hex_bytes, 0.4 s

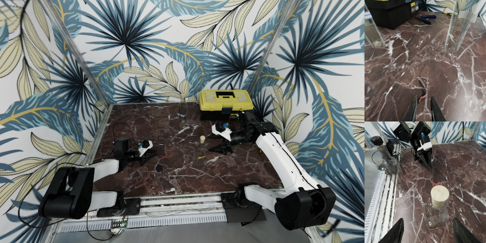R 132 558 322, -87 48 5, 8 4 100, 63. L -154 721 355, 85 39 35, 39 0 -92, 18. Camera 813, 0 78 63, 100 0 0

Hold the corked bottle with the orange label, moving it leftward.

81380B9237E57F9819657800800800800800800CD0
